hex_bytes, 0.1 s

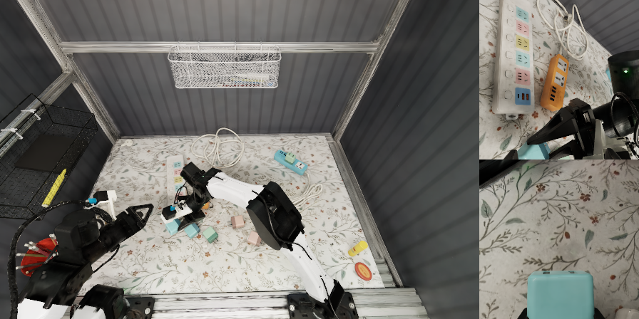R -221 710 292, -64 63 -43, -64 -14 76, 40. L -292 589 278, 36 47 81, 73 -68 7, 61. Camera 793, 0 77 63, 100 0 0

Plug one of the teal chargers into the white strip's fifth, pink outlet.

8178527A778787C83DB9B77C8368077DD820796590
